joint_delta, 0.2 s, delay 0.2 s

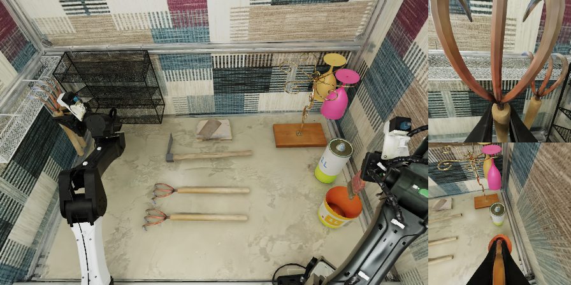R joints -49 61 88 -70 -24 -20, 218 -447 356, 73 -24 -64, -32 -95 0, 9. L joints -3 135 107 72 -78 40, 542 444 310, 20 97 14, 98 -21 4, 21. Camera -88 -44 906, 60 -2 -80, -10 -99 -5

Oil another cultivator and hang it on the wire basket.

R500499498502507506491 L499497498458513491479
